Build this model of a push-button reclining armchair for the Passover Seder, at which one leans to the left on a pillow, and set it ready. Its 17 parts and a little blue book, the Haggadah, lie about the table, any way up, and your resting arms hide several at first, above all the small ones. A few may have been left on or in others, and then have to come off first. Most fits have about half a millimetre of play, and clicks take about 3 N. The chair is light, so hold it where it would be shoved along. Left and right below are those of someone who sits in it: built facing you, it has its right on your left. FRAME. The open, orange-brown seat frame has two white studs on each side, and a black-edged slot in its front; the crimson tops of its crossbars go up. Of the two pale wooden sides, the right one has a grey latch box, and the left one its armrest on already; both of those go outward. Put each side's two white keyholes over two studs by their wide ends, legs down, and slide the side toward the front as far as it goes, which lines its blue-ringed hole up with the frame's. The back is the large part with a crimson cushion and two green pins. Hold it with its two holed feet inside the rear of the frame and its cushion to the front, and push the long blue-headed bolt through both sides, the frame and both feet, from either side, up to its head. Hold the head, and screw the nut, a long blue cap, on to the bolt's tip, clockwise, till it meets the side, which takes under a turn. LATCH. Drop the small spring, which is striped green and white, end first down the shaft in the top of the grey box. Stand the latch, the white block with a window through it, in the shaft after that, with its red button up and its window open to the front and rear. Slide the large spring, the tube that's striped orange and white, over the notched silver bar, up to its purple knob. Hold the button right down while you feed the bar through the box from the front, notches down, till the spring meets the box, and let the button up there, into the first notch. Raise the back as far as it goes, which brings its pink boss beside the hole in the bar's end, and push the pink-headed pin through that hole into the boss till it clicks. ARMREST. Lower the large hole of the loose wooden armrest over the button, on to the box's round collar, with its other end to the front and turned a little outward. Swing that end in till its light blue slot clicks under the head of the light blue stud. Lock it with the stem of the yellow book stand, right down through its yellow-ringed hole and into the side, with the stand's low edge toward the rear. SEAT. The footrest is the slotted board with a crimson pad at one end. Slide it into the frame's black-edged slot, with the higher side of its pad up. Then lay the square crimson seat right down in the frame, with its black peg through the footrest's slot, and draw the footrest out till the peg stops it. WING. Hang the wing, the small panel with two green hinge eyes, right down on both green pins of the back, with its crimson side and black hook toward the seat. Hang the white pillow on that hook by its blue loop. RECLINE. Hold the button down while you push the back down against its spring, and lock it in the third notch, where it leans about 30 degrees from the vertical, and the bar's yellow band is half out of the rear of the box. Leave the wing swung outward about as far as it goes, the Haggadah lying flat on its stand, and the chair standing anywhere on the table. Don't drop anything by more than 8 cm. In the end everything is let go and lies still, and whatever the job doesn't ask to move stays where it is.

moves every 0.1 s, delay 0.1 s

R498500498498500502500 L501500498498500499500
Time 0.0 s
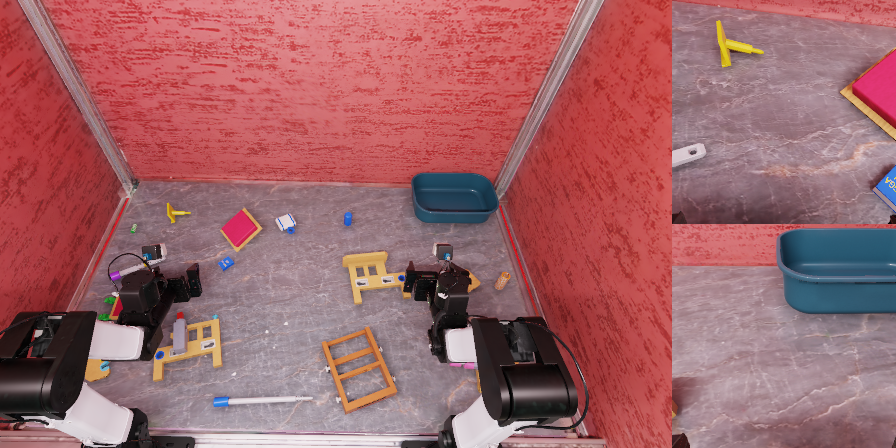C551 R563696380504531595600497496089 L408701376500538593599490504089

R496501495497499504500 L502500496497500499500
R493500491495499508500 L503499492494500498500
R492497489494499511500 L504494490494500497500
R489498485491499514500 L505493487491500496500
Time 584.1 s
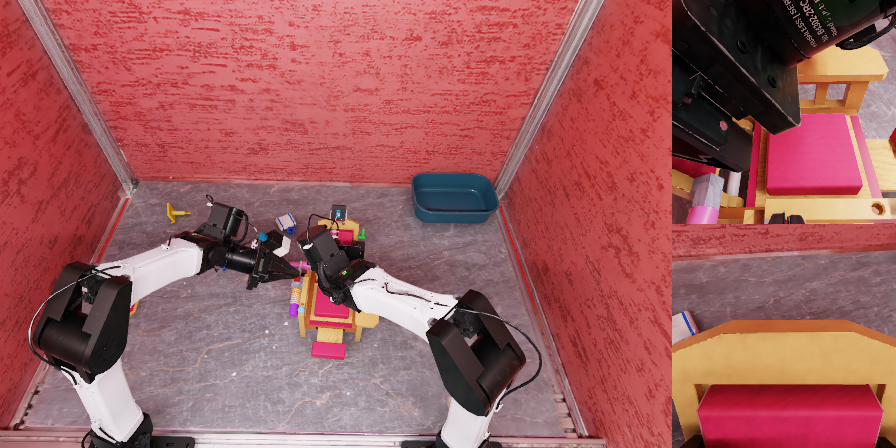C551 R506682384506552585600499493070 L483682361592537491490500401000

L498511499497498504500
L498511499497498504500
L498511499497498504500
L498511499497498504500
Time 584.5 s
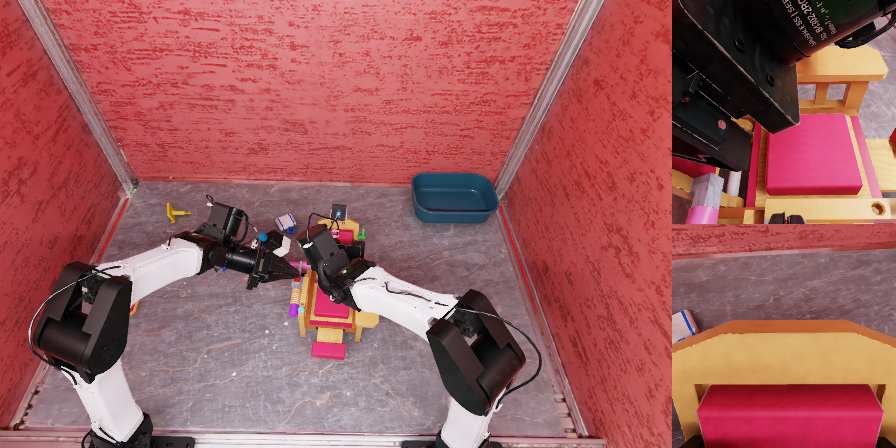C551 R506682384506552585600499493070 L483682361592537491490500400000

L498511499497498504500
L498511499497498504500
L498511499497498504500
L498511499497498504500
L497511499497498504500
L497506500498499503500
L497500501499499502500
L497496501499499501500
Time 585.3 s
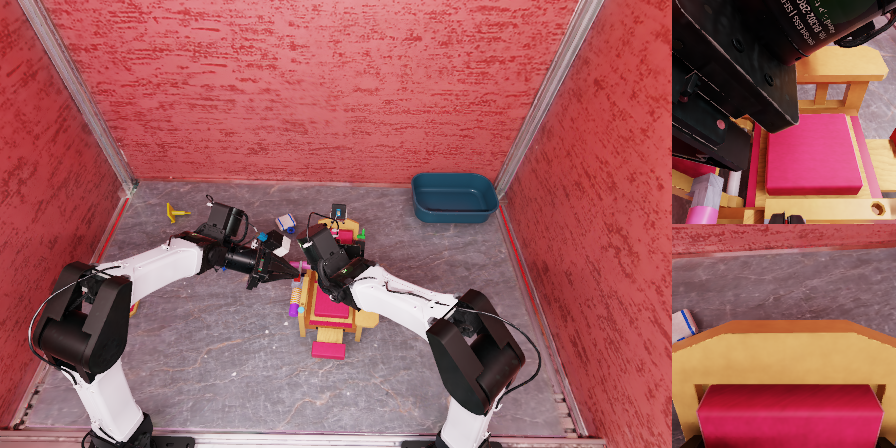C551 R506682384506553585600499493070 L483682361592538491490499400000

L497493501
L498492501501500500500
R498500499502500500490 L497490501
R497499497 L496487501
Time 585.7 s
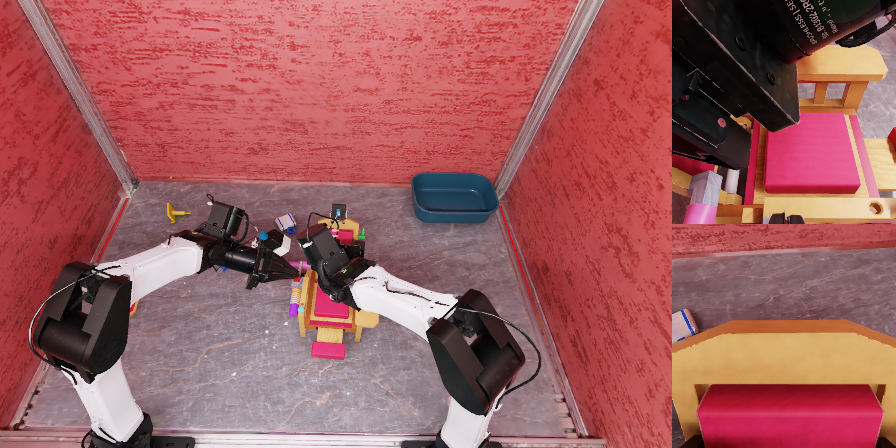C551 R506682384506553585600499493070 L483682361592538490490498400000

R498498496503500500490 L495485501
R499498497504500500490 L494482501
R500497497504500499490 L495483501
R500497497505500499490 L496483501503500498500
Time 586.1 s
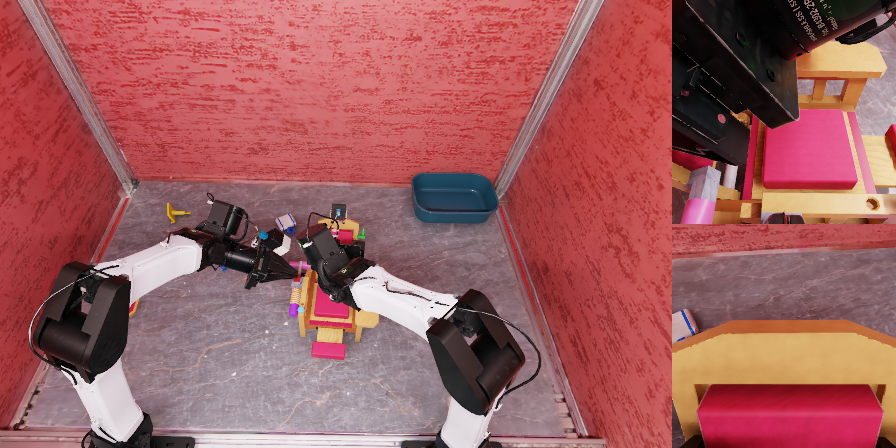C551 R506682384506553585600499493070 L482682361591540490491496401000

R500497497504500499490 L497483501504500497500
R501497497504500500490 L497483502504501497500
R501497497504501500490 L497483502504501497500
R501498497504501500490 L497483502504501497500
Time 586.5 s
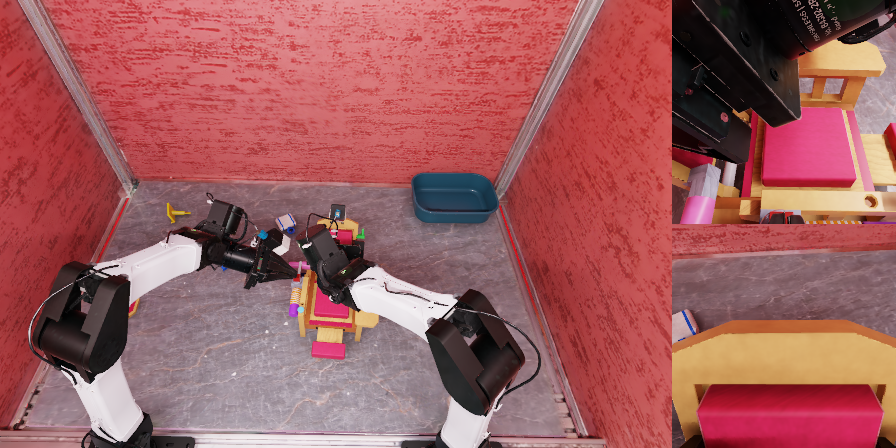C551 R505682384506552585600499493070 L482682361591541490491495401000

R501498497504501500490 L499484501504501497500
R501498497 L500485500504501497500
R502498498 L502485499504501497500
R502499498 L503486499504501497500
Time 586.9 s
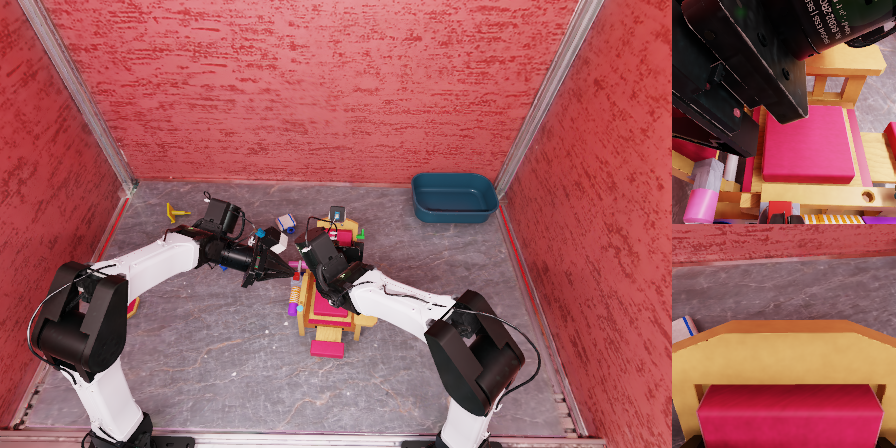C551 R505681384507549587600499492070 L481682362591541491492495400000

R501499498 L503487500504501497500
R501500498 L503490500503501497500
R501500498 L503493500502501498500
R501499498 L503496500
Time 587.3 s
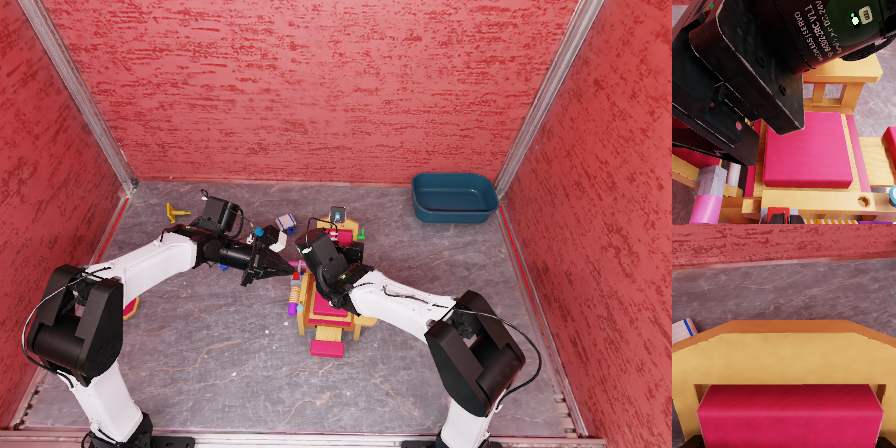C551 R505681384507548587600500492070 L481679362591540492492498400000

R501500498 L502496499
L502497500
L501497500
L501498500
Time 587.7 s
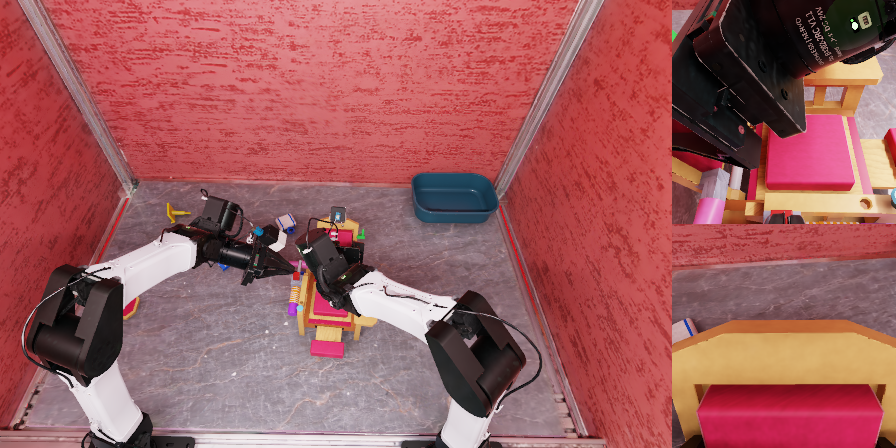C551 R505681384507548587600500492070 L481679362591540492491499400000

hold
hold
R501501499499499499518
R500500499499499499518
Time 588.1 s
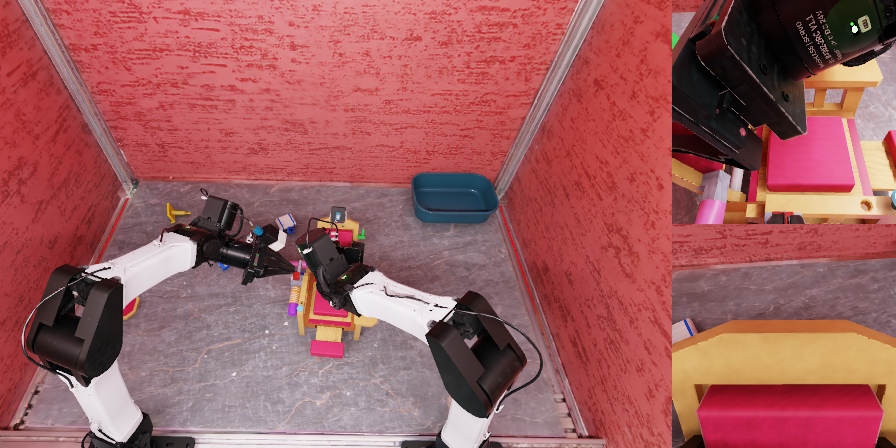C551 R505681383507548587600500492071 L481678362592539492491499400000

R500501499499499499513
R500510500497499497500
R500515500496499496500
R500515500496500496500
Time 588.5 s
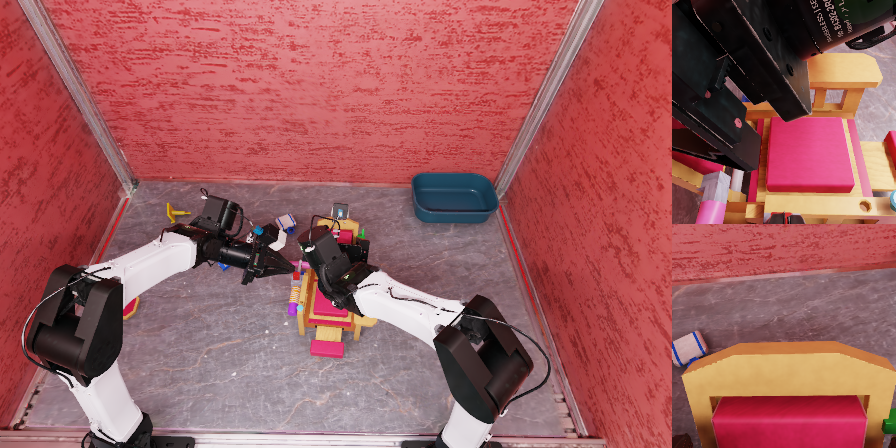C551 R505677383506546589600503492086 L481678362592539492491499400000

R500515500496500496500
R500514500496500497500
R500509500497500498500
R500502500
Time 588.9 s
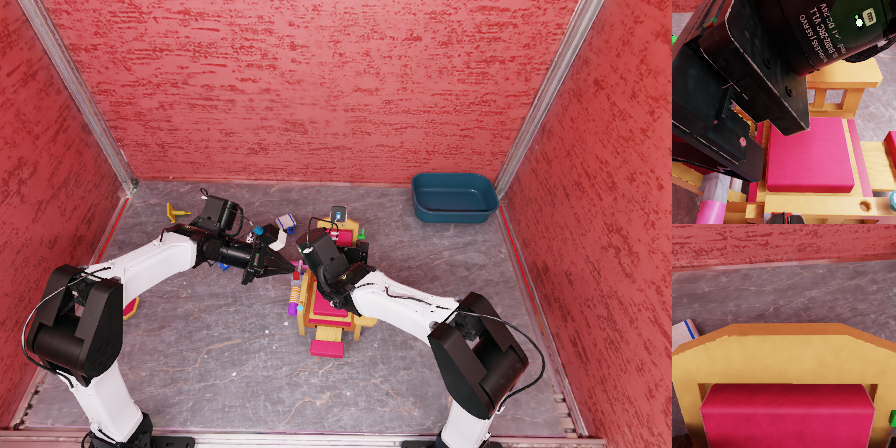C551 R506681383507549587600499492086 L481678362592539492491499400000

R499498501
R499498501
hold
hold
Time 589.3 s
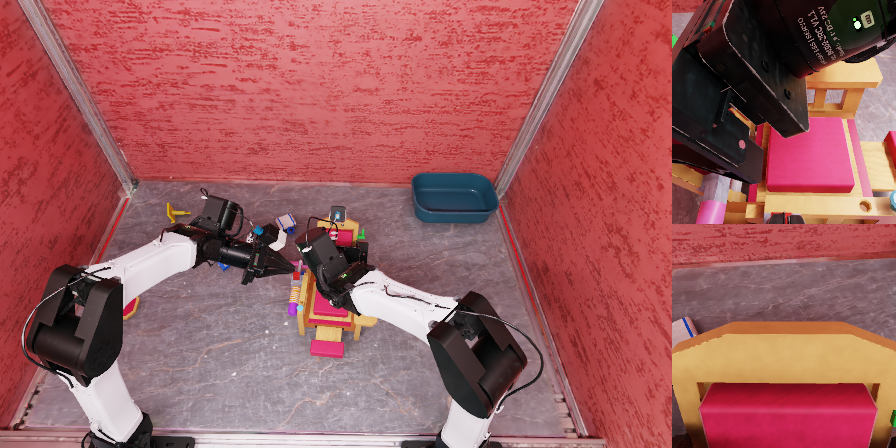C551 R506681383507549587600499492086 L481678362592539492491499400000

hold
R499498494 L494497500
R499494488 L488493500
R500489479 L479492498499498501500
R501482471 L470492497498496502500
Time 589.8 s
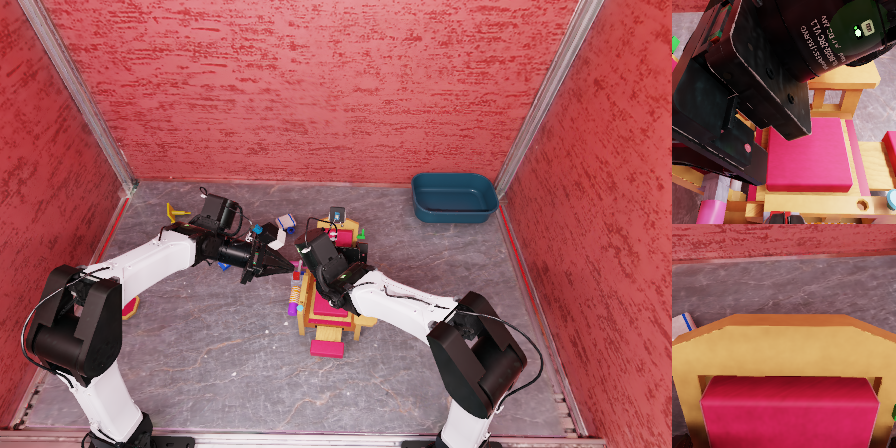C551 R505681382507550586600498493086 L480677362592539492491499400000

R510481462499501502500 L465498492496492505500
R521487457496502502500 L465505488494489507500
R524496465495502500500 L474511487493490507500
R526504465493503499500 L474519487491488508500
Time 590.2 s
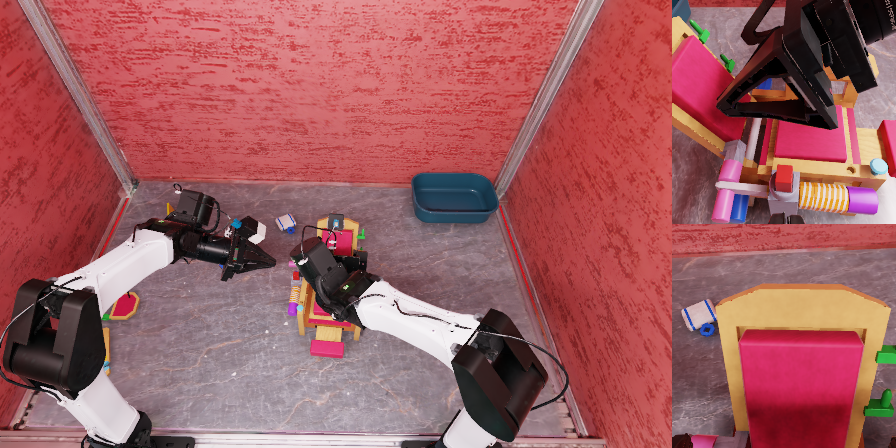C551 R504676372503552586600501496086 L470672361591541499500499400000

R526508462491502499500 L472523490490486509500
R526510458490501499500 L469524490489484510500
R527508456490501499500 L466521491490483510500
R528508455490502499500 L464521490489482510500
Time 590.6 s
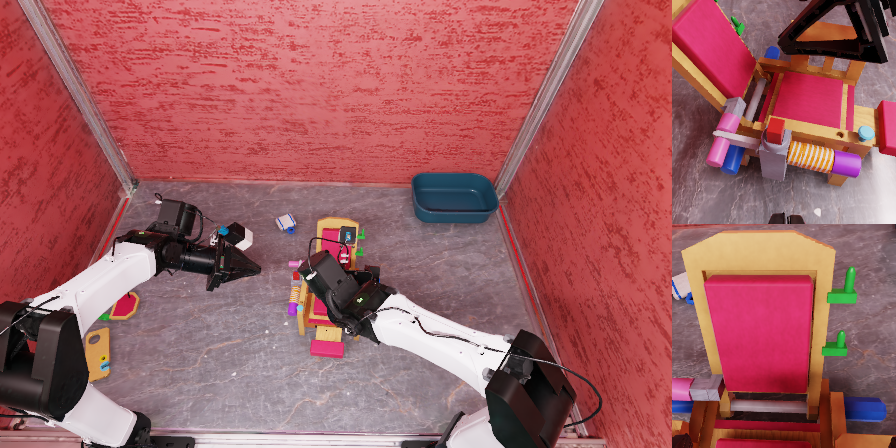C551 R509676363504557582600500495086 L463674358588546507510494401000

R526510459490502499500 L467522490489483509500
R527512459490502498486 L464524488487481510500
R529513458489502498486 L461526486486479511500
R527516466490503497492 L455527484485476511500
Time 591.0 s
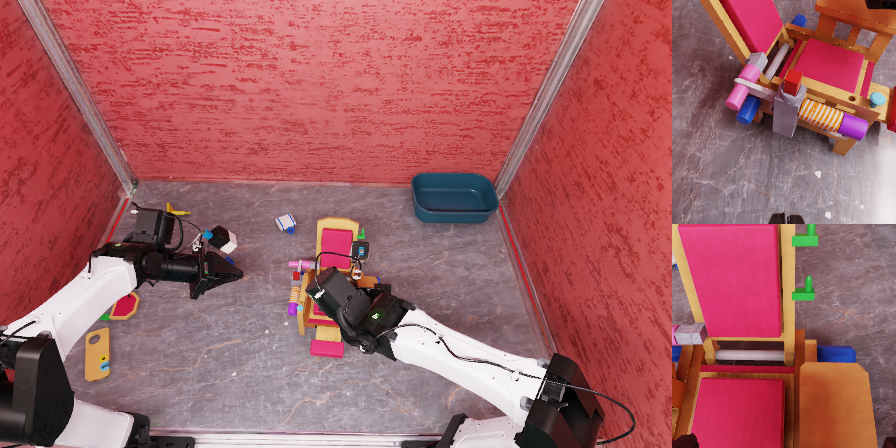C551 R515677350504564577600501494077 L453676356582554519529490405000

R526517475492503497500 L453528482484475511500
R519519489494503497500 L453529481484475511540
R514520497496502498500 L454530481483475510540
R509513500 L454530480483475510540
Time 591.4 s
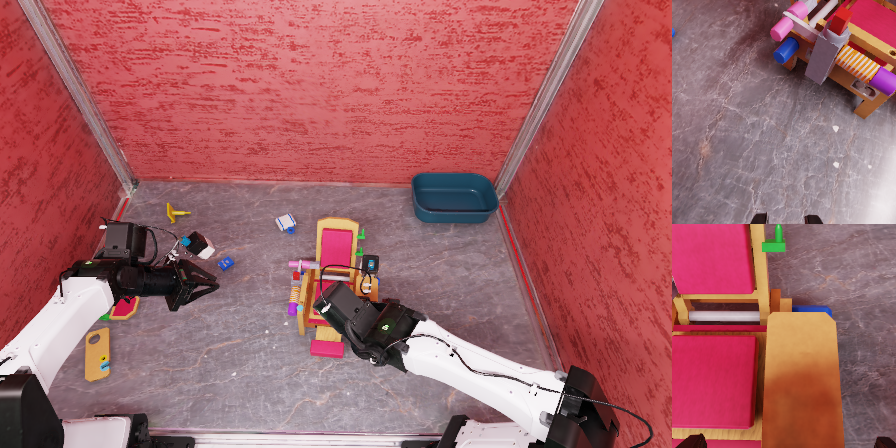C551 R520680344506569572600499493073 L441678353572562531549486414015

R507509500 L453530479483475510534
R504506499 L453529478483475509526
R504505499 L454529477483475509510
R504505499 L454529476483475508500
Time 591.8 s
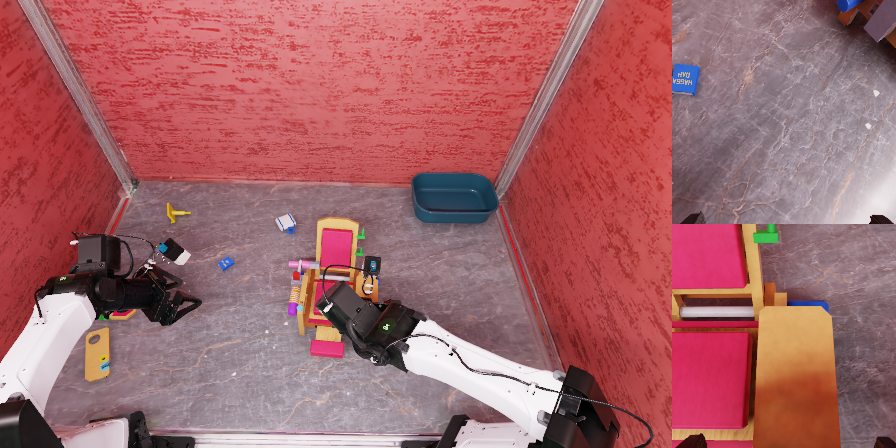C551 R521682344506570571600500492073 L425683348555572542573483433072

R505505498 L455529476483475508500
R504504499 L455528475483474507500
R503501499 L455527475483474507500
R501498500 L455527474483474506500
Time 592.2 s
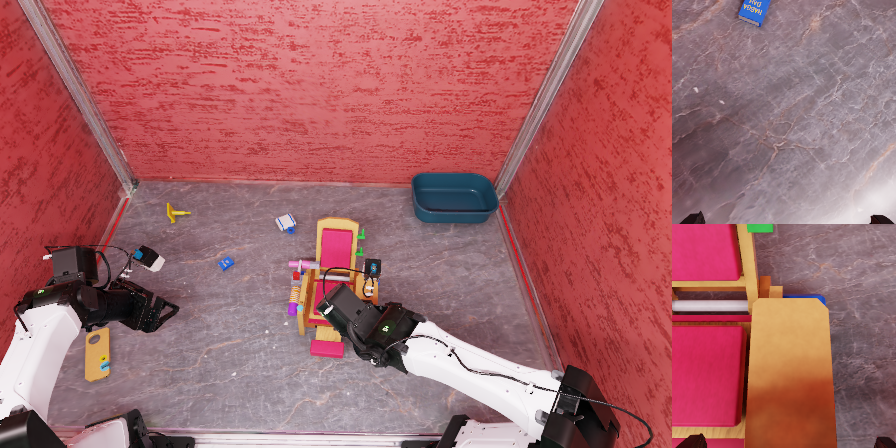C551 R521683343507571570600498492073 L412686344539580546588483456072

R501498500 L455527474483475506500
L456527473483475505500
L457526472483475505500
L458527471482475505500
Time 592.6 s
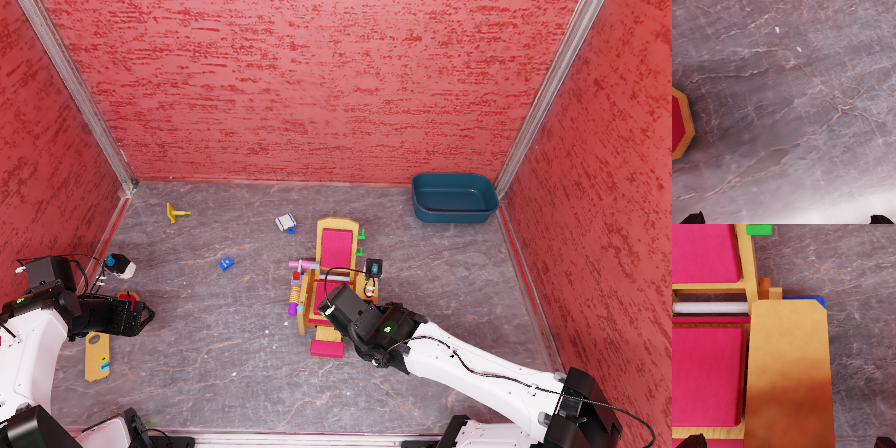C551 R522683343506571571600499492073 L398690339522586546597485482072

L458527470482475504500
L458527470482475504500
L459525471483475504500
L471521478486482503500
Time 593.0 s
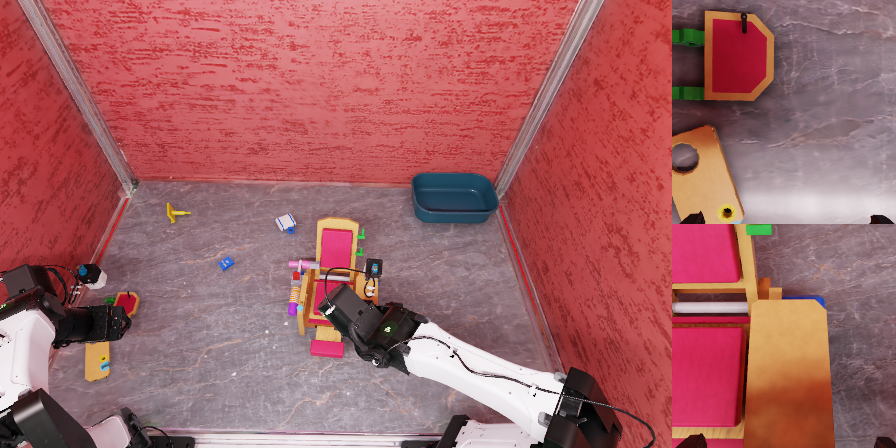C551 R522683343506571571600499492073 L386693334508591541599488505072

L474518481488484503500
L475515483490485503500
L475514485491486503500
L478515488492488503500
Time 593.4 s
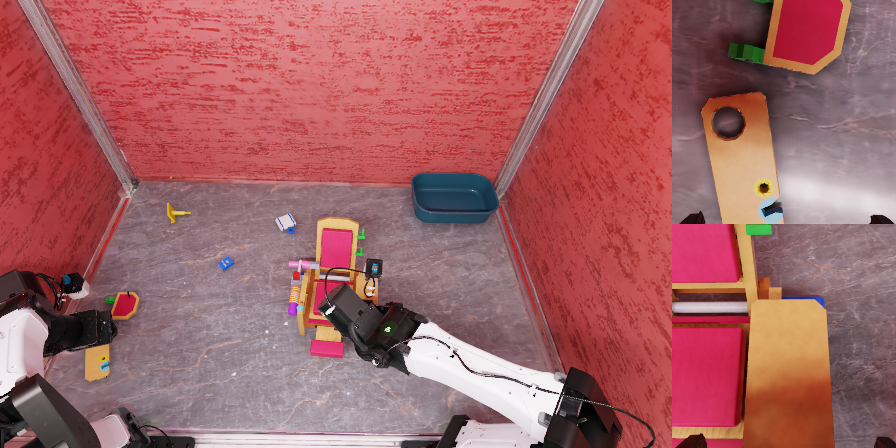C551 R522683343506571571600499492073 L378697329499595532597492524072

L481516491493491503500
L482516492493492502500
L485515492494493502500
L489516493494495501500
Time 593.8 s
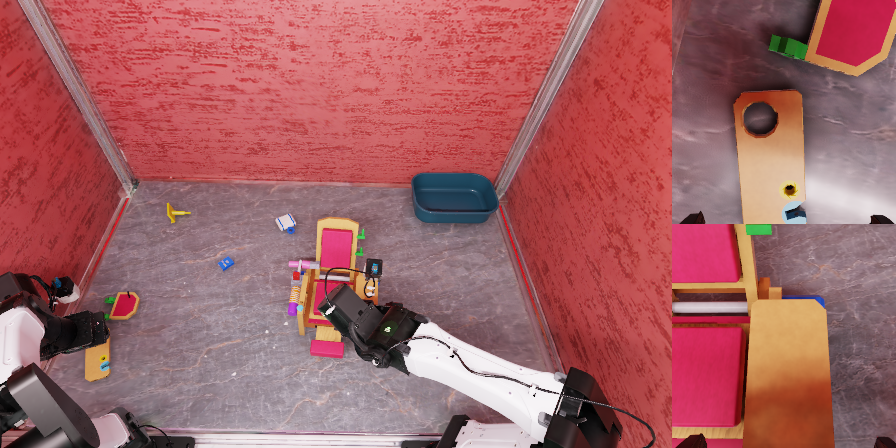C551 R522683343506571571600499492073 L374699329495595529595495532072

L492516495495497501500
L495519495495498501500
L496521495495498500500
L498520494494498500500
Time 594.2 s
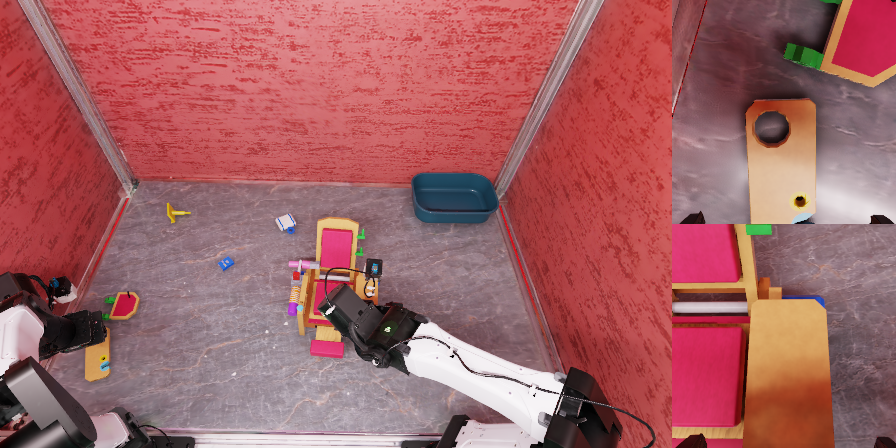C551 R522683343506571571600499492073 L372700329494595529594496533072

L498517493494498500500
L499515492494499500500
L500515491494499499500
L500515491494499499500
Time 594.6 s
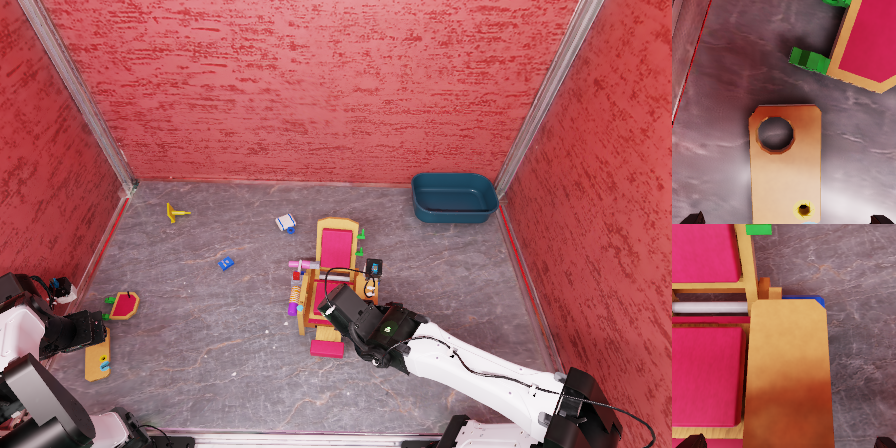C551 R522683343506571571600499492073 L371701330493595530594496534072

L501515491494499499500
L501512492495499499500
L500507495497499500500
L499502498
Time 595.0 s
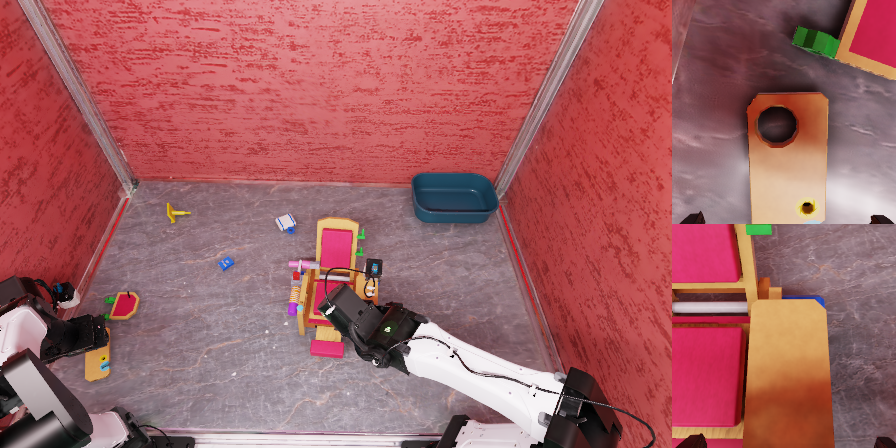C551 R522683343506571571600499492073 L372704328493596525594497535072

hold
hold
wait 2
L501509502
L500516504
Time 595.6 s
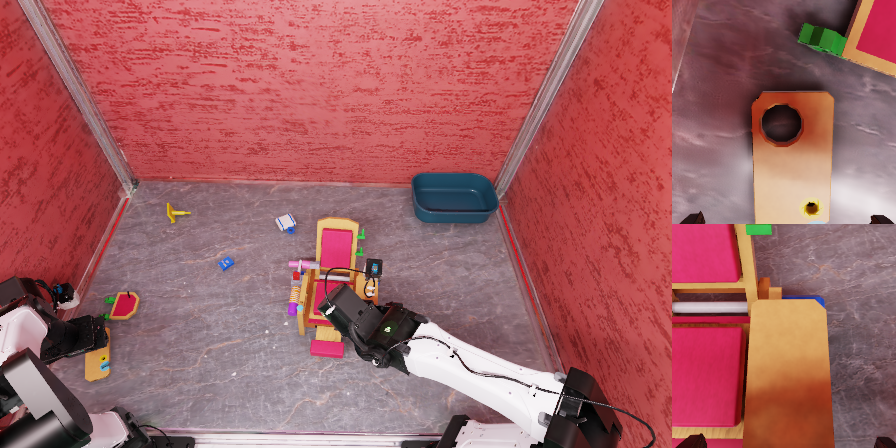C551 R522683343506571571600499492073 L371705328493597525593498536072

L500516504
L498513507
L496509508
L496509508
